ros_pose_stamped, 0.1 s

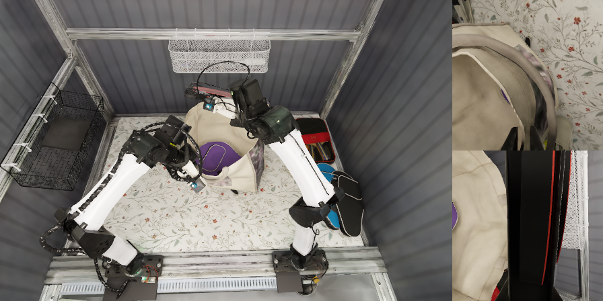R 389 -76 442, 86 13 -49, 51 -19 84, 22. L 248 68 289, 24 -42 -88, -46 75 -48, 9. Camera -161 -16 970, 57 -3 -82, -3 -100 1
right_pose: {position: {x: 0.3893, y: -0.0761, z: 0.4417}, orientation: {x: 0.645, y: 0.573, z: 0.425, w: 0.273}}
right_gripper: {position: 0.0222}
left_pose: {position: {x: 0.2477, y: 0.0679, z: 0.2885}, orientation: {x: -0.263, y: 0.933, z: -0.240, w: 0.059}}
left_gripper: {position: 0.0095}

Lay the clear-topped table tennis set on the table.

right_pose: {position: {x: 0.3993, y: -0.1014, z: 0.4347}, orientation: {x: 0.608, y: 0.622, z: 0.371, w: 0.326}}
right_gripper: {position: 0.0000}
left_pose: {position: {x: 0.2450, y: 0.0678, z: 0.2866}, orientation: {x: -0.267, y: 0.933, z: -0.237, w: 0.046}}
left_gripper: {position: 0.0000}
